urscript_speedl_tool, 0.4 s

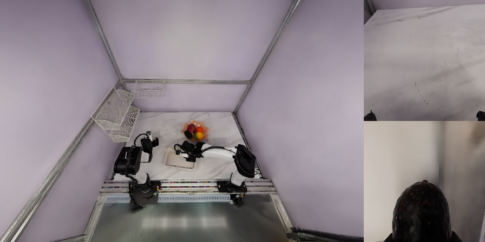R 73 829 334, -13 96 26, 11 -25 96, 46. L -263 830 495, -14 42 90, 99 8 11, 93. Camera 890, 1 77 64, 100 -2 0

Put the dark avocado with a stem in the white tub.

speedl(in_tool([-0.006, -0.003, 0.028, 0.00, 0.00, 0.00]), a=5) # right
rq_move(144) # right
speedl(in_tool([0.000, 0.000, 0.000, 0.00, 0.00, 0.00]), a=5) # left
rq_move(0) # left
